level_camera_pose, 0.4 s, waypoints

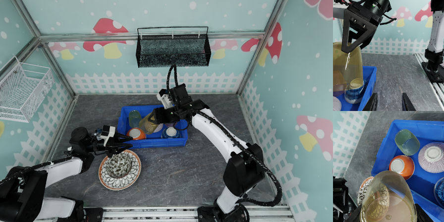R -47 636 479, -69 67 28, 71 54 45, 63. L -156 657 371, 100 0 9, 9 0 -100, 28. Camera 884, 0 77 64, 100 0 0
R488659370431567528571554545063 L461664343600500509509500400028

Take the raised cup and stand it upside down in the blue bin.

R486664373458586528580521556022 L457663339600500508508501400028
